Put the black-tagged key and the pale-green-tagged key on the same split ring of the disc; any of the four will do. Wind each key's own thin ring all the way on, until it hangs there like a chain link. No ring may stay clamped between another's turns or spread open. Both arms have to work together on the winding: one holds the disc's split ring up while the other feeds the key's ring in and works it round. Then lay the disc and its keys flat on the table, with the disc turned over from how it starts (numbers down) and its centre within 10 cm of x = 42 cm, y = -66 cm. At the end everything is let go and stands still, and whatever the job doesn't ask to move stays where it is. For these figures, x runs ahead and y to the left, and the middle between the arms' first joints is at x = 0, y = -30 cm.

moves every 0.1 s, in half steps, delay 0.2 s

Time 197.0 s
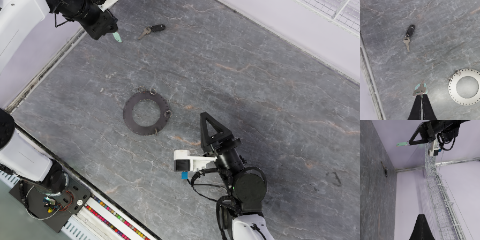C574 R515651295456489589516401496000 L459650351531592524564499423001

R493506500477504519511
R489510498466506528508
R485502496461506531500
R482496496460506534500
R485498496459506535500
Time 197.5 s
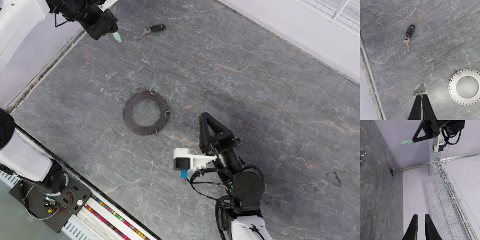C574 R515654295459495591523403506011 L459650351531592524564499423001

R486506498456508537500
R484506499456508537500
R483498500457508536500
R483488500460506537500
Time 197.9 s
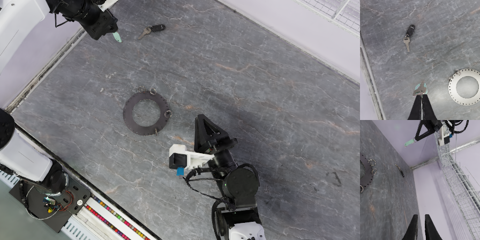C574 R512656294461507592538410523011 L459650351531592524564499423001

R484482502460506537500
R481482501461506538500
R479486498460506537500
R476488495460506537500
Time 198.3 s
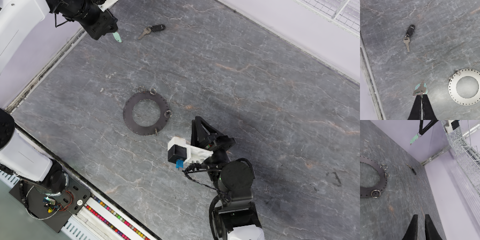C574 R511658293462520590552424539011 L459650351531592524564499423001

R475488493460506537500
R474486494460506537500
R471490494460514530500
R467494492457518522500
